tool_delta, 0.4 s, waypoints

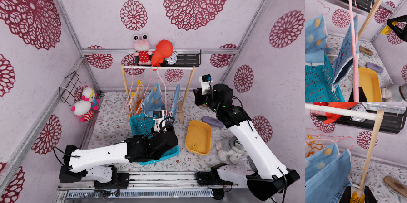R 238 492 489, -27 34 90, 95 -3 30, 19. L 76 539 314, 39 32 86, 88 -41 -24, 3. Camera 896, 0 76 64, 100 0 0

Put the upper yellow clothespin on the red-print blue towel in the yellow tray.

R386501422520468490495 L515505531523501540497
